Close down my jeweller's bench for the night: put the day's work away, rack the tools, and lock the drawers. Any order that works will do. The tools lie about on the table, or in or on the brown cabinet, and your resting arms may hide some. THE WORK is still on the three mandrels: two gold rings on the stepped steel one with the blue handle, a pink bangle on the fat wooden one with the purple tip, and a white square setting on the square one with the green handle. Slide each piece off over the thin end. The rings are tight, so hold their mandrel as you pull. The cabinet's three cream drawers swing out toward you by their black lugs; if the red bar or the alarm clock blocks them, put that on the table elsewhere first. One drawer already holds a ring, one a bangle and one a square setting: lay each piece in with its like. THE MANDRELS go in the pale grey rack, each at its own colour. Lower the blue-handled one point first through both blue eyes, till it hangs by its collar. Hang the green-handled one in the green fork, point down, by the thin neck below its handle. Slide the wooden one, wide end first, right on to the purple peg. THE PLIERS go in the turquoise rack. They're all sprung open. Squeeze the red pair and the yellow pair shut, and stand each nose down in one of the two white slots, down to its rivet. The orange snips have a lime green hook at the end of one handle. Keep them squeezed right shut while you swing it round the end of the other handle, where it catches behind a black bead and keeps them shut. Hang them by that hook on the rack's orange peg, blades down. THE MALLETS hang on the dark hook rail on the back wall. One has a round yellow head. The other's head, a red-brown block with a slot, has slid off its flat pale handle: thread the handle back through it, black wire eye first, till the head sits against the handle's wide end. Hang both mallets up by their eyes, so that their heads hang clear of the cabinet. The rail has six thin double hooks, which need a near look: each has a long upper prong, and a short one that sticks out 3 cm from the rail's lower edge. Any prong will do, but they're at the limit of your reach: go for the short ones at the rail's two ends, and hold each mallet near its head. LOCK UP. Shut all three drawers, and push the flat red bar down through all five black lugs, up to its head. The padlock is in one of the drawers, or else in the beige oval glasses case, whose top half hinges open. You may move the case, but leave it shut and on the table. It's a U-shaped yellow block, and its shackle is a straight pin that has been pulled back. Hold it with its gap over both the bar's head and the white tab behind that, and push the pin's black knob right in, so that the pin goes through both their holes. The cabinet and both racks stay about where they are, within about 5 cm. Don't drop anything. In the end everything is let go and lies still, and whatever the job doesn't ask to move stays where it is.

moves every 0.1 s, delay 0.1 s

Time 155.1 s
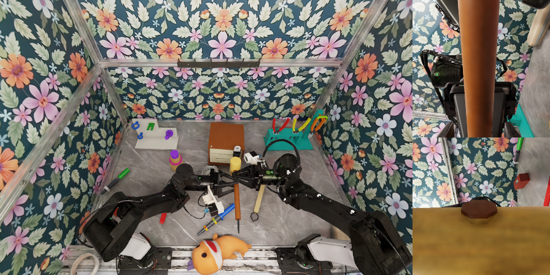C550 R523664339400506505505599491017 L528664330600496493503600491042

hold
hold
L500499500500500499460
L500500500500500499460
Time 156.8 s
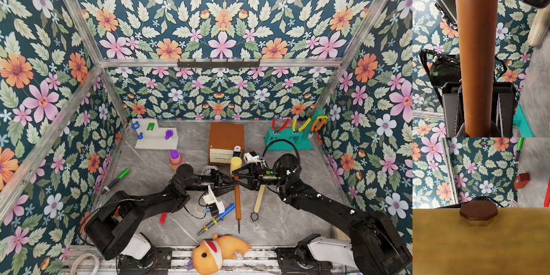C550 R523664339400506504505599491041 L529664330600495493504599490016

hold
R512499500
R521499500
R526499499
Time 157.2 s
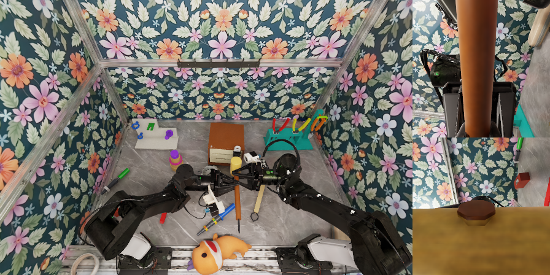C550 R525664339400505505505599491041 L529664330600495493504599490016

R520501496
R516505493
R514508492498498499500
R516509494
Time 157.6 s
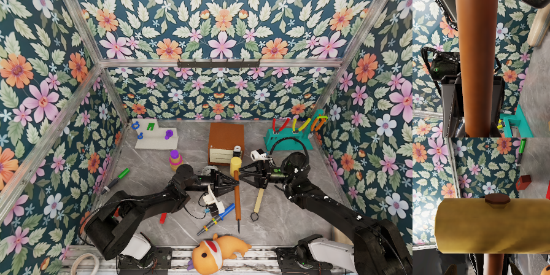C550 R531661340400504506504600492041 L529665330600495493504599490016

R515509494
R513508494
R512508494
R512508494
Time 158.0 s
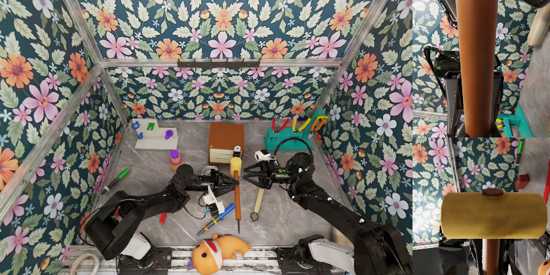C550 R534661339400504506504600491041 L529665330600495493504599490016

R511508494
R508509495
R505509495
R504509496
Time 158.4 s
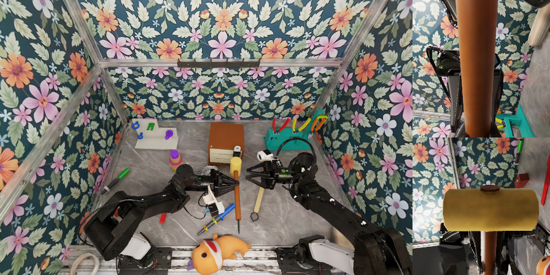C550 R536661339400504505504600491041 L529664330600495493504599490016

R504509496
R504508497
R503507497
R502503498
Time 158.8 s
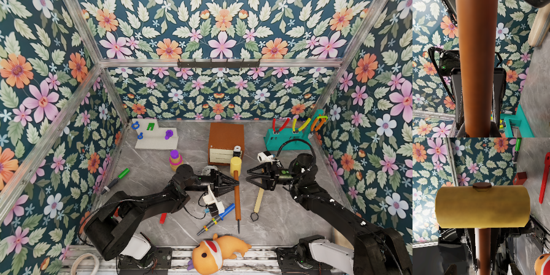C550 R537663338400505505505599490041 L529664330600495493504599490016

hold
hold
hold
hold
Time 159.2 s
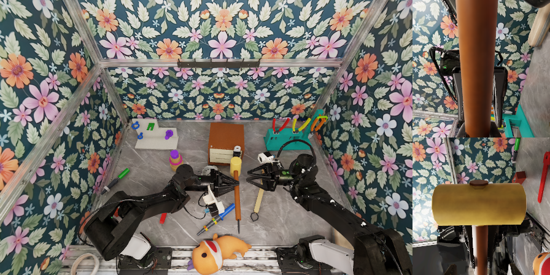C550 R537663338400505505505599491041 L529664330600495493504599490016

R498498513505501498500 L494494513497496497490
R497495525510503496500 L487489526493492494490
R496492533513504495500 L485486533492491492490
R496489539517505494500 L483485539490489491490
R496491542519506494500 L484486541488489490490
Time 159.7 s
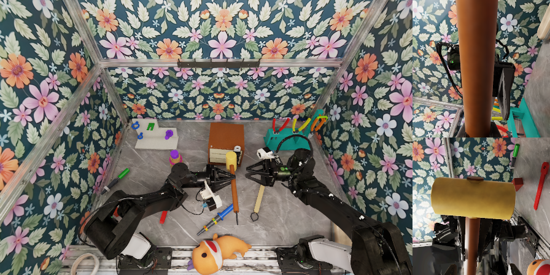C550 R536662344401508507508600501041 L524661337599490502510598484016

R497493539517505494500 L486484537489489490490
R496494540517506494500 L485481540490489488490
R496492542518506493500 L484479543490488487490
R495492539517506494500 L485481541491489488490
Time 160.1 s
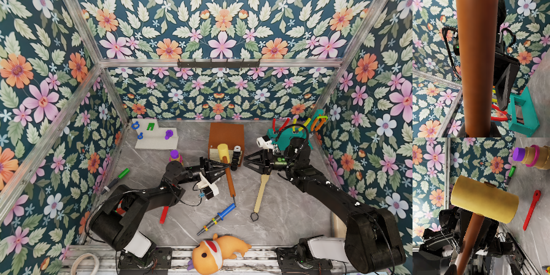C550 R535660355402512513514598516041 L520659348597483514521594474016

R495491541518506493500 L483483542490488488490
R495492542518506493500 L482483543490487487490
R495492539517505494500 L484485541491488488490
R495492540518505494500 L482487544490487488490
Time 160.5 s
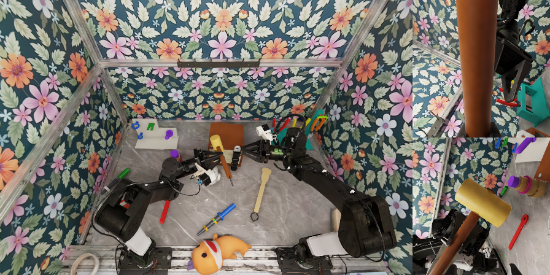C550 R534658367403515520521593532041 L515655359593476527533589468017

R494492541518505493500 L481487546489487487490
R494492539516505494500 L482489542490488488490
R494491541518505494500 L481490544490487488490
R495492542518506493500 L480492546489486488490
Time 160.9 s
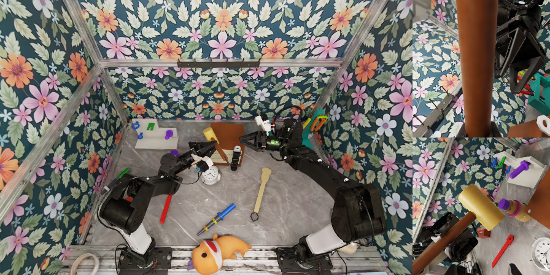C550 R533656377405517526528585545041 L510653370587471540545581462017

R494493539516505494500 L482492542490487489490
R494492540517506494500 L480495545489487488490
R493491541518505493500 L479498547488486488490
R493492538517505494500 L481501545488488489490
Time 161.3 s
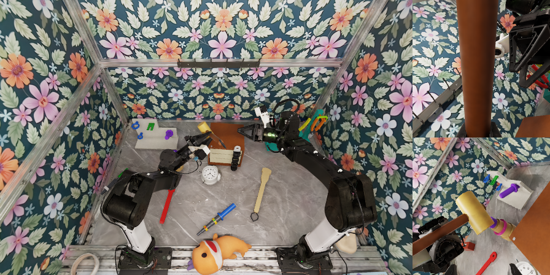C550 R533654389408518534535575557041 L505650381578466553557572461017

R492492540517505494500 L479503547487487489490
R492492541518505493500 L478504548487486488490
R491492538517504494500 L480504544488487490490
R491492539517505494500 L479506546488487489490
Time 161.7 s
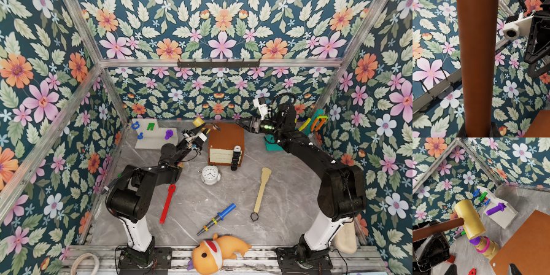C550 R532652400410517541542562567041 L500650393568466565568562461017

R490493539517505494500 L477507547487486489490
R490493537516504494500 L479507544488488490490
R490492539517505494500 L478510545487487489490
R490492540518505494500 L477511547487487489490
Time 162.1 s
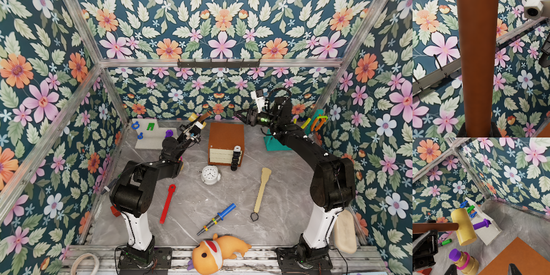C550 R531650411413515546548548574041 L495651404557468576578551463017

R490493537516505494500 L480512543488488490490
R490494538516505494500 L478514544488487490490
R490495540517505494500 L477515545487486489490
R490495537515505495500 L479513542489487490490
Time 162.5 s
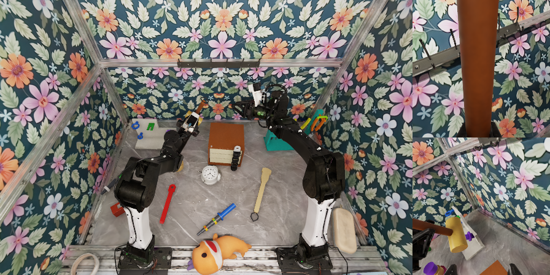C550 R530646422415512552553532579041 L490653416545472585586539467017

R490497538515505494500 L477516544488487490490
R490497539516505494500 L476518545487487489490
R490496536515505494500 L478517542488488490490
R490498536514505494500 L477520542488487490490
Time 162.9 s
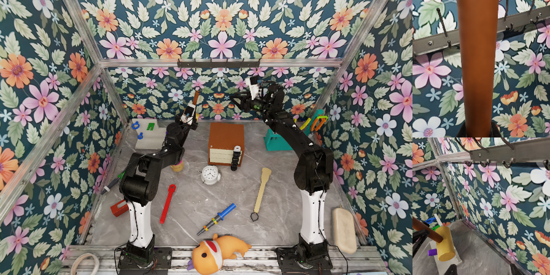C550 R529643433418506557557514581041 L485655428532478592593527474017

R489500537514505494500 L477522543487487490490
R489501535513505495500 L479521540488488490490
R491507524507504496500 L477524541488488490490
R492513513501503497500 L476527542487487490490
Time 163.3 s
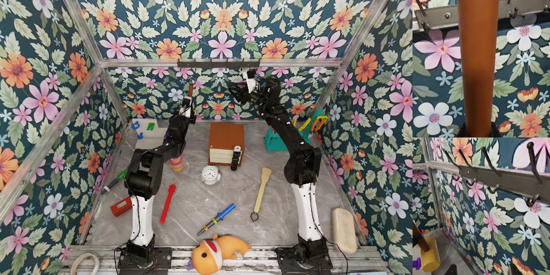C550 R528640443421501561561498579041 L479659439520486597597515483017

R493512506 L478526540488488491490
R492508504 L479527538489489491490
R492506503 L481526533490490492490
R492505503 L483524531491491493490
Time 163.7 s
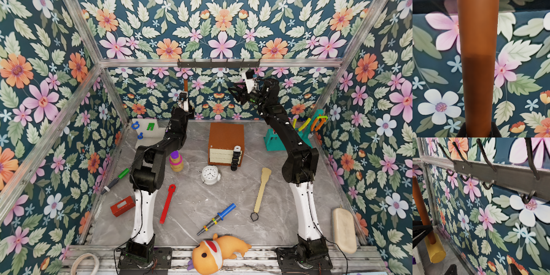C550 R528642444422503562562497579041 L475664450508495600600505492017

R493506503 L487519521493494496490
R495506503 L491515518495496497490
R499505502 L493512517497497498490
R501501501 L495508516
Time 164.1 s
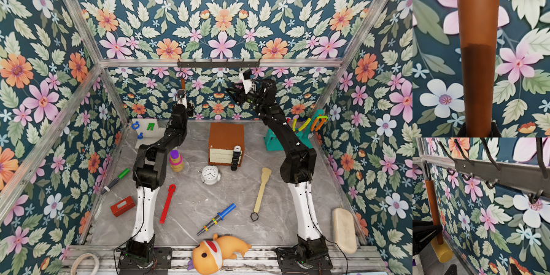C550 R526644445422503562562498578041 L472667455504500600600501496017

R502498500 L495508516
R501498500 L495509515
R501498500 L495507515
R501498500 L495507515
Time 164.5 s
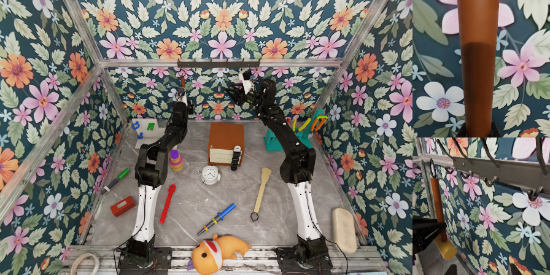C550 R526644445422503562562498578041 L472667458503501600600500497017

R501498500 L496507515
R501498500 L496507515
L496507512
L497508509
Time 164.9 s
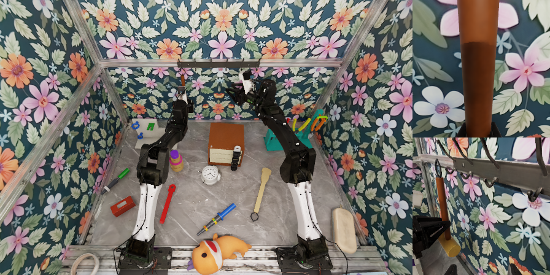C550 R526643445422503562562498578041 L472667461502501600600500498017

L497508507
L497506506
L497505506
L497505506
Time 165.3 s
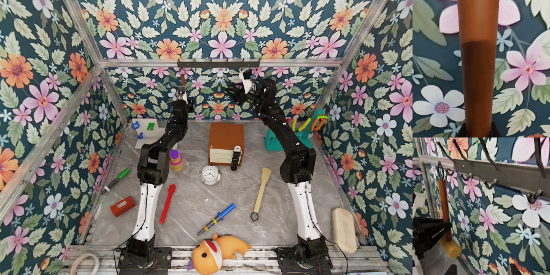C550 R526643445422503562562498578041 L472668461502502600600500498017

L497505505
L498504503
L499499501
L500495500
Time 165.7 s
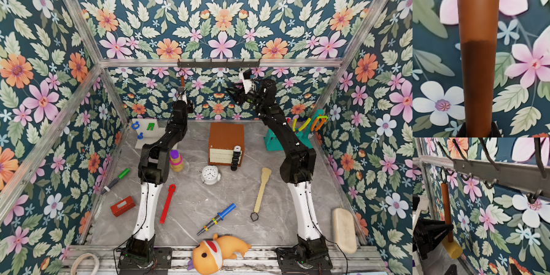C550 R526643445422503562562498578041 L471671463502503600600500498017

L501493499
L501494499
L501495499
L501496499
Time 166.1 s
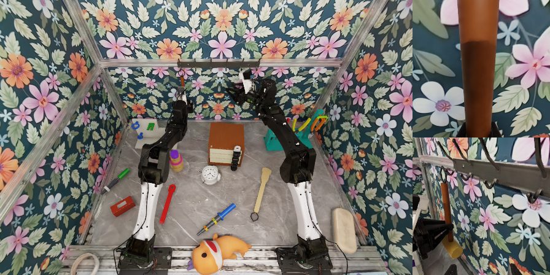C550 R526643445422503562562498578041 L471670463502502600600500498017

L501496499
L501497499
L501498499
hold
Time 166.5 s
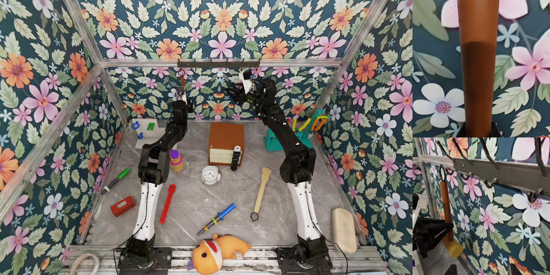C550 R526643445422503562562498578041 L471670463502501600600500498017

hold
L500499501
L500499503
L500499505
L500500507
L500508508499500500490
L499518509497500501490
